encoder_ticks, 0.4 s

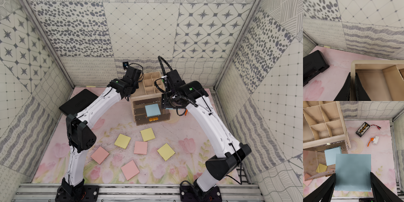R joints 31 93 113 -81 17 27, 336 -164 310, 53 -2 -85, -2 -100 1, 74. L joints -34 125 129 -44 -40 -27, 531 80 273, 83 20 -52, 22 -97 -1, 9. Camera -114 -55 872, 64 0 -77, 0 -100 1
2400,3108,3332,1129,2246,2356,74,1661,3467,3512,1543,1593,1738,9

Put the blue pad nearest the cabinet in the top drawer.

2483,3191,3322,1304,2221,2286,33,1657,3466,3512,1543,1593,1738,3
